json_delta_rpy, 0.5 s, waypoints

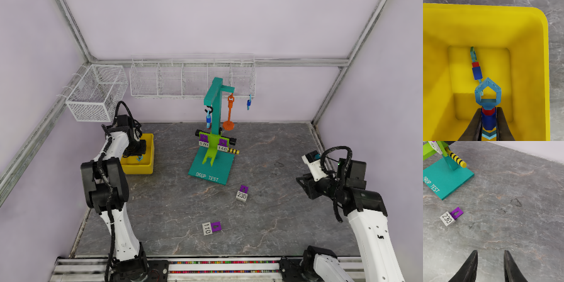R 259 -286 216, 66 29 -69, 40 -92 0, 30. L 474 387 93, 36 2 -93, 4 -100 -1, 15. Camera -102 56 877, 63 -1 -77, -1 -100 1

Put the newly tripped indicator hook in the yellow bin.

{"right": {"position": {"x": 0.0, "y": 0.0, "z": 0.1}}, "left": {"position": {"x": -10.0, "y": 1.6, "z": -61.7}, "rotation": {"roll": -0.5, "pitch": 6.1, "yaw": -0.9}, "grip": 0.00}}
